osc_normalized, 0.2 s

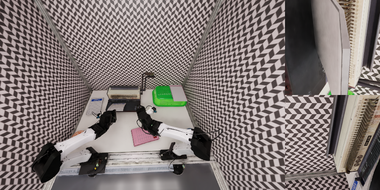R 300 -51 238, 93 27 -23, -20 -13 -97, 41. L 322 161 168, 91 -13 -40, 40 -2 91, 2. Camera -126 -61 883, 65 -3 -76, -5 -100 0

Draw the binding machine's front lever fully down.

[0.162, -0.322, 0.116, -0.333, -0.125, 0.079, -0.23, 0.038, 0.118, -0.164, -0.010, -0.014, -0.001, 1.00]
